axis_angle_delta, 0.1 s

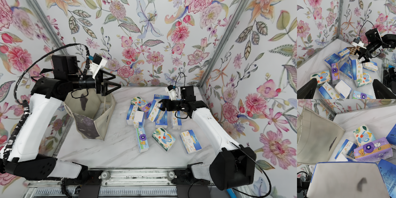R 346 -138 243, 41 74 -54, 43 -67 -60, 77. L 335 93 448, 39 -87 -31, -88 -45 16, 94. Camera -59 -61 793, 64 0 -77, 0 -100 0

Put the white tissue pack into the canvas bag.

right position: 2.7 1.7 6.6; rotation: 0.83 0.32 -0.46 21.9; gripper: 7.0
left position: 0.0 0.0 0.0; rotation: -0.49 -0.11 -0.86 0.1; gripper: 9.5
